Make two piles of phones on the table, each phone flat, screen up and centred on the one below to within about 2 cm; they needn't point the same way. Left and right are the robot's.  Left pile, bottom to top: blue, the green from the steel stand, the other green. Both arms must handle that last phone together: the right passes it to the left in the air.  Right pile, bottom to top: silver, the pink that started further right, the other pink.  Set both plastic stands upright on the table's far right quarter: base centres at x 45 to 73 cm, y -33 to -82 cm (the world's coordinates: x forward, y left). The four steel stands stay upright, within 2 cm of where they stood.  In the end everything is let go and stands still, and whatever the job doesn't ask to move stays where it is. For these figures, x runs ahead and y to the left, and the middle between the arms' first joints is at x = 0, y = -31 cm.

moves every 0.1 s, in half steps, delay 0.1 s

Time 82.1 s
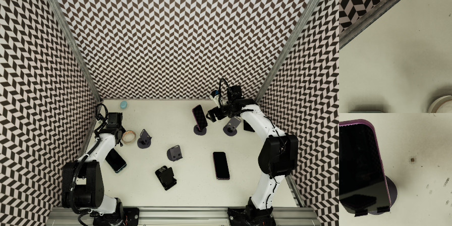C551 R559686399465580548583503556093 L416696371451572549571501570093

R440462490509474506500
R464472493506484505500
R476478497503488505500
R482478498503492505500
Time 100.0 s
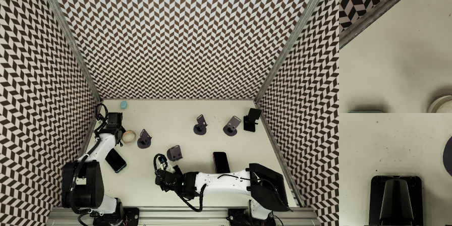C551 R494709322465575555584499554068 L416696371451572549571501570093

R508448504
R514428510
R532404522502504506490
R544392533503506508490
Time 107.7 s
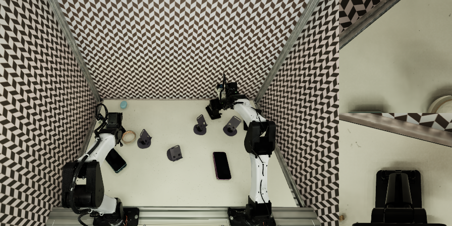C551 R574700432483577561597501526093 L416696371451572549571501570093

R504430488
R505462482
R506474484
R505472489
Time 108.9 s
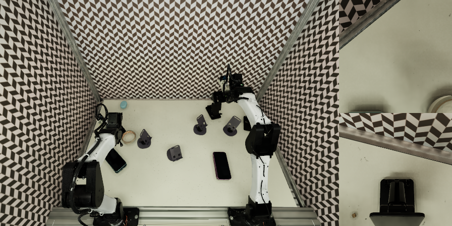C551 R575686431483575563597501525093 L416696371451572549571501570093

R501512502
R501512502
R500508500
R499504503
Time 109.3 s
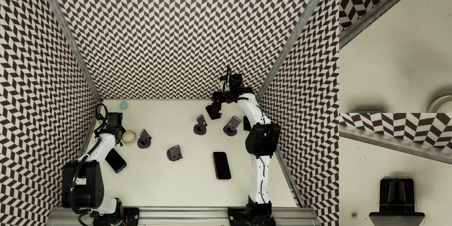C551 R575687431483576563597501525093 L416696371451572549571501570093

hold
hold
hold
hold
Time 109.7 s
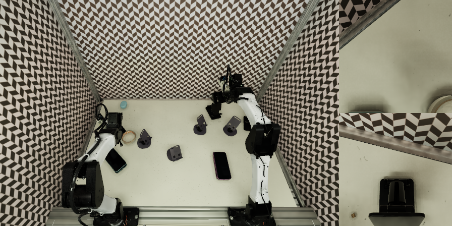C551 R575687431483576563597501525093 L416696371451572549571501570093

hold
hold
hold
hold
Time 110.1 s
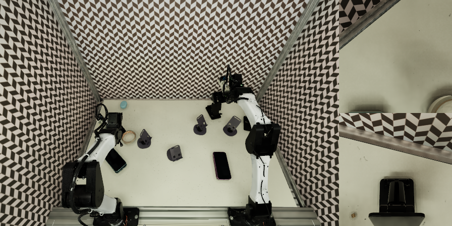C551 R575687431483576563597501525093 L416696371451572549571501570093

hold
hold
hold
hold
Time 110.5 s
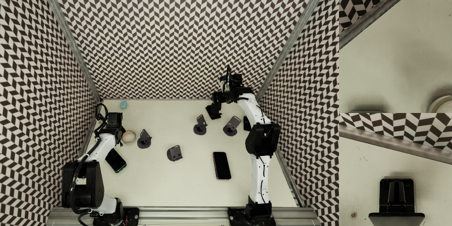C551 R575687431483576563597501525093 L416696371451572549571501570093

done
